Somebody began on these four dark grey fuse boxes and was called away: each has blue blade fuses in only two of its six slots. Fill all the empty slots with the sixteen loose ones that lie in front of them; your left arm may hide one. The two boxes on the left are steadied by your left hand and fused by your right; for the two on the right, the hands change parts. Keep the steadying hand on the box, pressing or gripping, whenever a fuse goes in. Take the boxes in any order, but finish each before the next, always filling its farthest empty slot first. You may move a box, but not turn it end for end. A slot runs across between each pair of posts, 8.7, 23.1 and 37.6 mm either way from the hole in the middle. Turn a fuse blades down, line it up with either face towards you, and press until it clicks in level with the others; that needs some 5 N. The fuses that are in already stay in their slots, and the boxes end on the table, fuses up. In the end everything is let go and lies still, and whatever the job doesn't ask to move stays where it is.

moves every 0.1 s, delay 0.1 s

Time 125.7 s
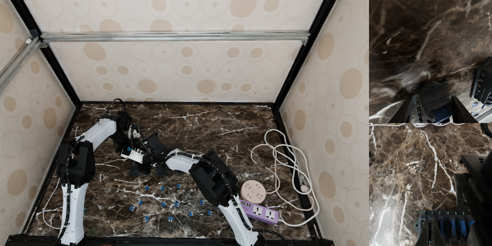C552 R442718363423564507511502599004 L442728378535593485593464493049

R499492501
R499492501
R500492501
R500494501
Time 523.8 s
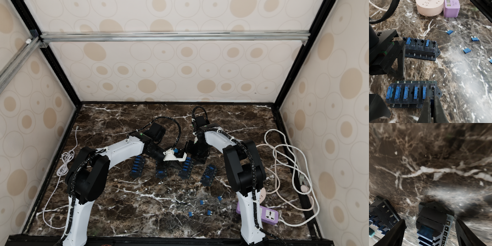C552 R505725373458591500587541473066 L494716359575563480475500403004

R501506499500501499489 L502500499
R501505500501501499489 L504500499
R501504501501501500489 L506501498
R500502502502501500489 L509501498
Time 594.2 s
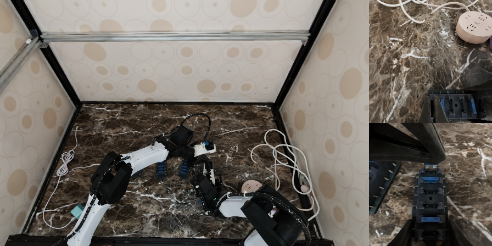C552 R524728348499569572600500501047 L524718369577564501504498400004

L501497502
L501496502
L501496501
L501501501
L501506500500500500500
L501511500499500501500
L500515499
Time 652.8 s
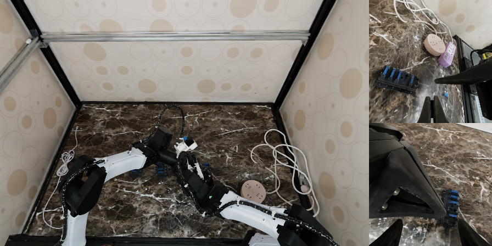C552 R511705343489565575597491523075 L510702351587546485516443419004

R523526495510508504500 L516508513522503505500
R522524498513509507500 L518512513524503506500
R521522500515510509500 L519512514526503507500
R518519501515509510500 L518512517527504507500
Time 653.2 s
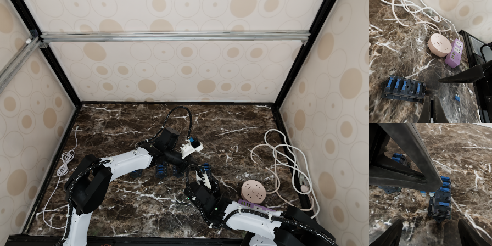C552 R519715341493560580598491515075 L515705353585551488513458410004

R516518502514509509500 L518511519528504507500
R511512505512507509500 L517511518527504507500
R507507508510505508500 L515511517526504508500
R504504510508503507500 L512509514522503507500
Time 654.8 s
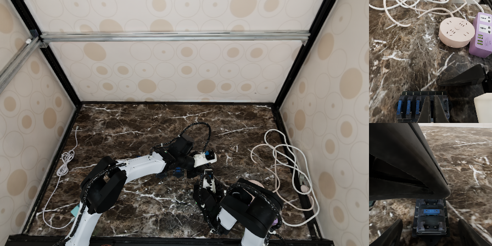C552 R524727348497546589600500503075 L524715356579562502506496400004

R501504498498498499500 L500501505503499501500
R502504497498498499500 L500500503
R502504497 L500500502
R502503497
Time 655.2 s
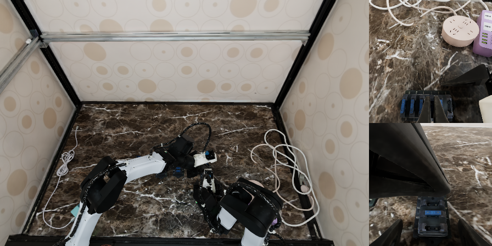C552 R524727348496546589600501504075 L524716357578562504507498400004

R502503497
R502502498
R502501499
hold
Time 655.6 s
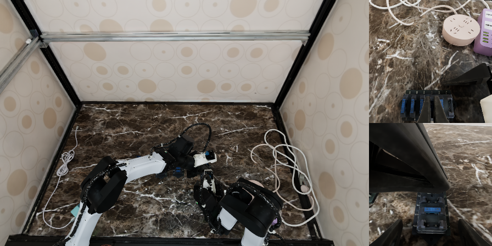C552 R524728347496547588600500505075 L524716357578563504507499400004

hold
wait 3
R500499500500500500494
R500500500500500500494 L501499501
R500500500500500500489
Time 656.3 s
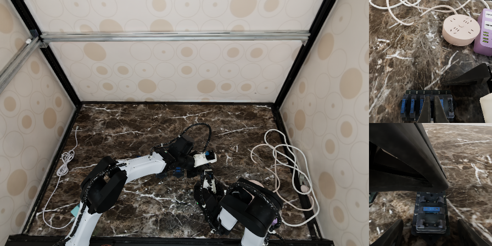C552 R524728347496547588600500505071 L524716357578563504507499400004

R500500500500500500489 L501500501
R500500500500500500489 L500502500
R500500500500500500489 L500502500
R500500500500500500489 L500502500
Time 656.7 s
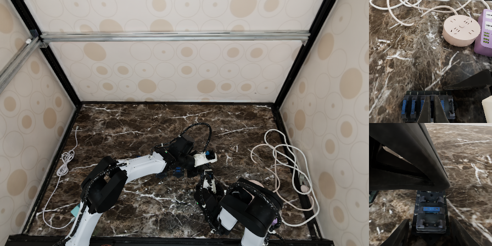C552 R524728347496547588600500505055 L524716357578563504507499400004

R500500500500500500489
R500500500500500500489
R500500500500500500489
R500500500500500500489
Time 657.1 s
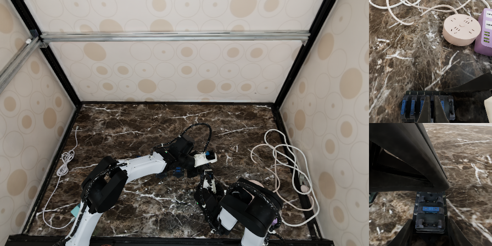C552 R524728347496547588600500505046 L524717357578563504507499400004

R500500500500500500494
R500500500500500500494 L500506500499500501500
R500500500500500500494 L499511499498501501500
R500500500500500500504 L498515499497501502500
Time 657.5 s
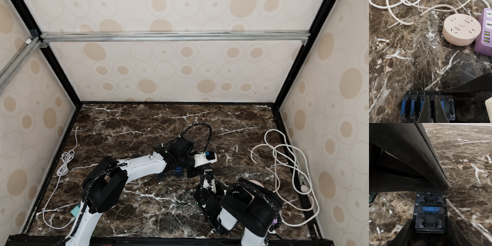C552 R524728347496547588600500505046 L524717357578563504507498400004

L498516498497501502500
L496518496497501504500
L493520494496500506500
L489522494495499507500
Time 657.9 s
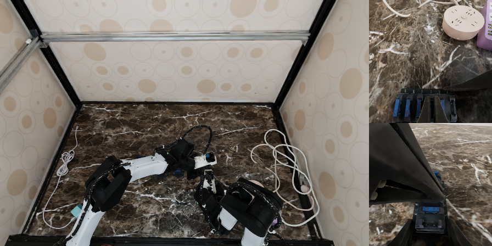C552 R524728347496547588600500505046 L524721357576564502506496400004

L486525494494499509500
L493513497497499504500
L500500499500501500500
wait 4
R499498501 L476545483490498515500
R499497502501500501500 L454588467480496529500
R506517490492498494500 L433612460476494539500
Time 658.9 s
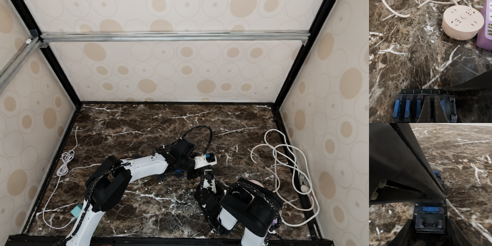C552 R524728347496547588600500505046 L524722357576564502505497400004

R513537477483495487500 L413634455473491549500
R515540474482495486500 L397646437467492557500
R517544472480495484500 L383657416460494564500
R518543472481495484500 L385654417461494563500
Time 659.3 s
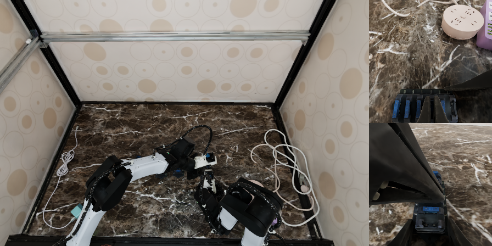C552 R524728347496547588600500505046 L524723357576565501505495400004

R500500500500500500500 L500500500500500500500
L500500500500500500500
R500502499 L499502500
R499503498 L498504499
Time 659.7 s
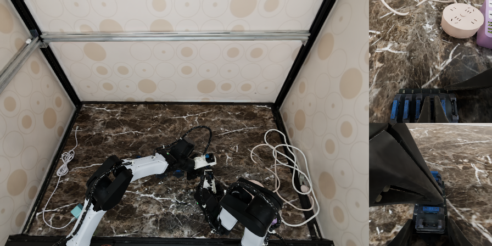C552 R524728347496547588600500505046 L524723357577564500504495400004

R499503498 L497504499
R500503498 L497505499
R500503498 L497504499
R500503498 L498504499
R500503498 L497504499
R500503499 L497504499
R500503498 L497504500499499502514
R500503498 L498504499499499502506
R500503498 L498504499
R500503499 L499503499
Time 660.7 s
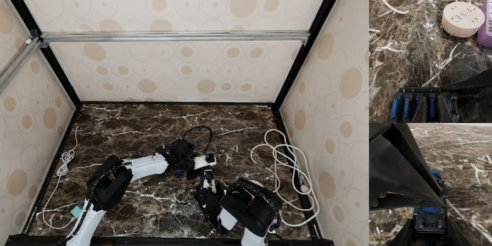C552 R524728347496547588600499505046 L524723357576565500505495400012

R500503499 L499502500
R501502499 L499502500
R501502499 L499502500
R501502499 L499501500
R501502499 L500499499
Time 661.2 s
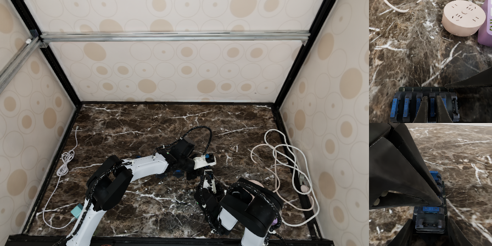C552 R524728347495547588600499505046 L523724357576565500505495400010

R501502499 L501493500501500499500
R501502499 L501487501502500498500
R501502499 L497480502503500497500
R501502499 L492472504503500496500
R501502499 L479464507504500495500
R501502499 L468457508504501495500
R501502499 L458454512505502493500
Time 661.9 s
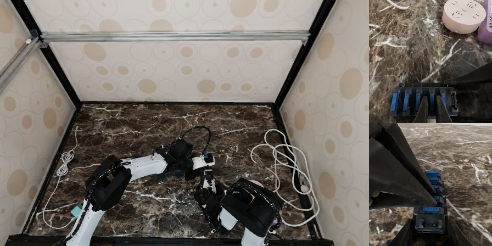C552 R524728347495547588600499505046 L520724357575567501506494400010

R501502499 L457454515507503492500
R501502499 L466462509506504492500
R501502499 L476469502505505493500
R501502499 L490474497504505493500
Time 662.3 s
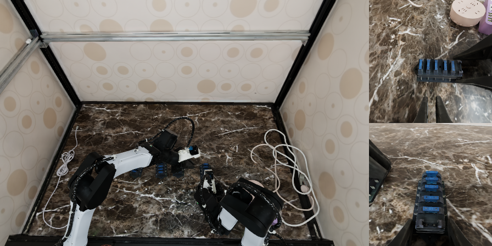C552 R524728347495547588600499505046 L506718363575566504509496401010

R501502499 L497475495504505494500
R501502499 L502474495504505493500
R501502499 L503473496505504493500
R501502499 L503473496505504493500
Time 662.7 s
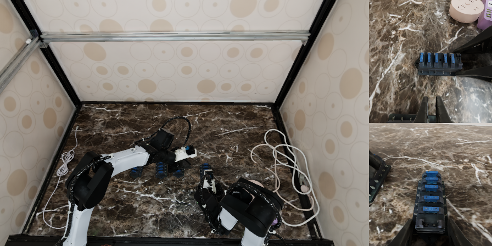C552 R524728347495547588600499505046 L504718363575566503508495400010

R501502499 L503473496505504494500
R501502499 L504474499505503494500
R501502499 L503481500504502495500
L502492500502501497500
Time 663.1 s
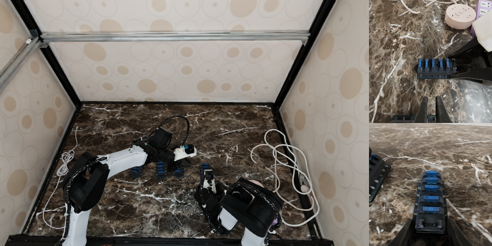C552 R524728347495547588600499505046 L504712362578562503505498400010

R501502499
R501502499 L500504500
L500503501
L500503501
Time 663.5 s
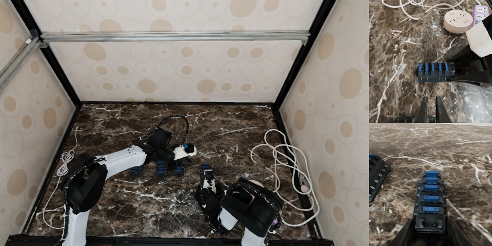C552 R524728347495547588600500505046 L505710361579561503504499400010

L500503501
L500503501
L499503501
L500503500
L500503500
L500503500
L499503501
R500501500500500499519 L499503501499499501506
R500501500500500499519 L500503500499500501506
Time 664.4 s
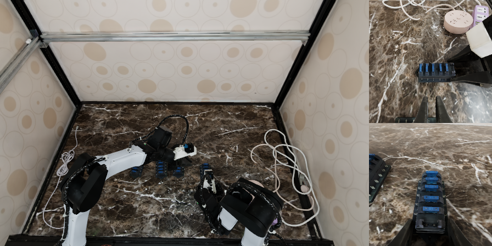C552 R524729347495548588600499506049 L505710362580560503504500400011

R500498501501500500512 L500503500
R498493504 L500503500
R497493504 L500503500
R497493503 L500503500
R497491501 L499502500
R498489499
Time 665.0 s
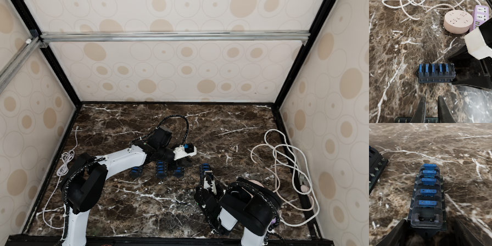C552 R525730346496550587600498506064 L505711361579561503504499400015

R498485494 L500499499497499499500
R498480491503501502500 L500496499496498498500
R498475490504502503500 L500494497493497497500
R499472491505503504500 L500492495490497497500
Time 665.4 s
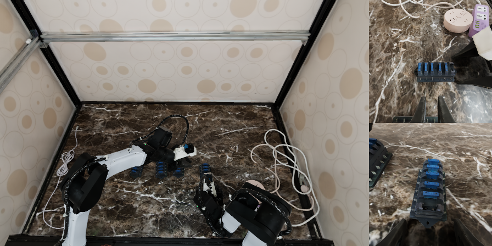C552 R524729342494552585599495510064 L505711361579561502505497400015

R502474489502501499500 L500490494488497496500
R504479488498499493500 L499489493487497495500
R505485485491491482500 L499487494487496495500
R504489484485484473500 L498486494487496495500
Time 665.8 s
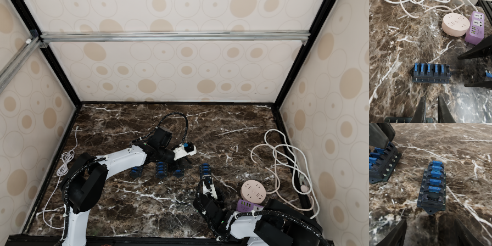C552 R524724337492555583598491515064 L505711360580560499508488401015

R501492481478475468500 L497485494487496495500
R501496477473469465500 L497484493487496495500
R502499473469464466500 L496483493487496495500
R502500471468461468500 L496482492487497495500
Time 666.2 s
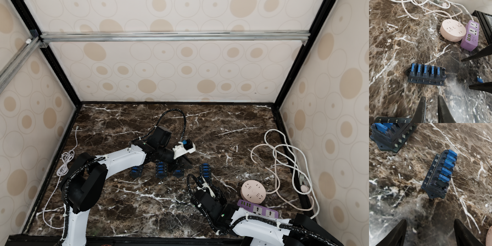C552 R525722332494574567585468542064 L505710359582557496511476404015

R501499470467459475500 L495482491487497495500
R499498470466458480500 L495481491487497495500
R499498471466460486500 L495480491487497495500
R496497472467461491500 L495479490487497495500
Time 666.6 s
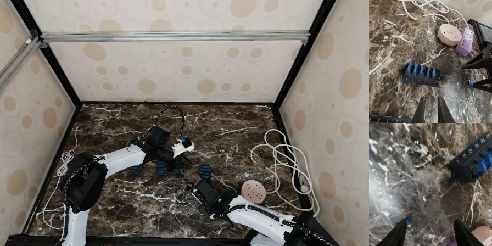C552 R527722324499594534552472580064 L505708358583555492514465407015

R495498478474468497500 L495478490487497495500
R494499483480474501500 L495477490487497495500
R493502491489483503500 L495475490488497495500
R492503498496490504500 L494475490488498495500
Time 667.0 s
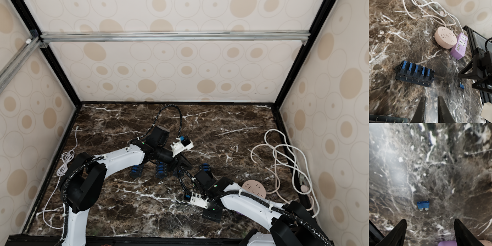C552 R528724318501600505525495597064 L505707356585552488517453413015

R491504505501495504500 L495476491489498495500
R492505508502498504500 L495477491490499495500
R494506508503499503500 L495480492493499496500
R494505508503500503500 L495481493495499496500
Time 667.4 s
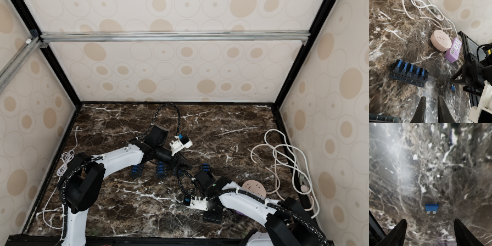C552 R528726316500600500518500598064 L504705355586549485518444419015

R493501509504501504500 L495482494497500497500
R493499510504501504500 L496482495499500497500
R493498509504501504500 L496482496500500497500
R494498509504501503500 L496482497500500497500
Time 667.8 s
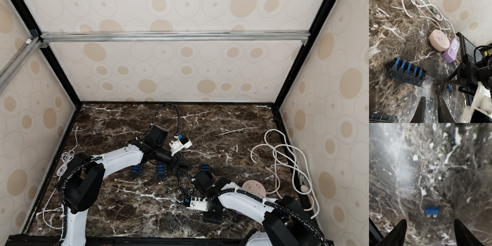C552 R527727316500600500518500598064 L504705354586548484518441421015

R495498508504501503500 L497484497501500497500
R495498507503501503500 L498490498
R497498505502501502500 L499499498
R498498504 L500503499
